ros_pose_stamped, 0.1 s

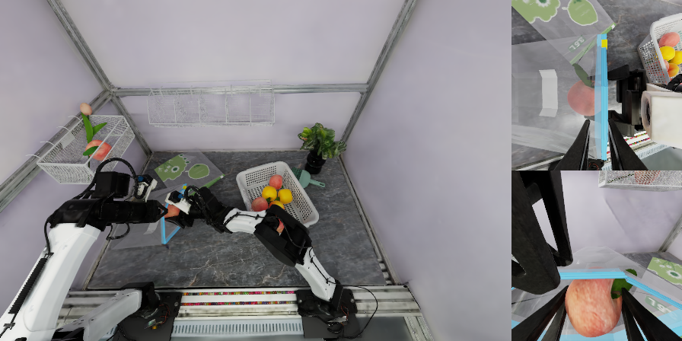R 278 258 155, 9 98 -18, 100 -10 -1, 68. L 245 263 215, 43 -26 -86, -8 -97 25, 21. Camera -52 -61 791, 64 -1 -77, -2 -100 0
right_pose: {position: {x: 0.2777, y: 0.2584, z: 0.1555}, orientation: {x: -0.569, y: -0.513, z: -0.473, w: 0.434}}
right_gripper: {position: 0.0677}
left_pose: {position: {x: 0.2453, y: 0.2630, z: 0.2153}, orientation: {x: 0.965, y: -0.011, z: 0.226, w: 0.132}}
left_gripper: {position: 0.0210}

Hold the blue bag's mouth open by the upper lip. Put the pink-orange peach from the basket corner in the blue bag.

right_pose: {position: {x: 0.2774, y: 0.2586, z: 0.1557}, orientation: {x: -0.569, y: -0.513, z: -0.474, w: 0.434}}
right_gripper: {position: 0.0654}
left_gripper: {position: 0.0160}
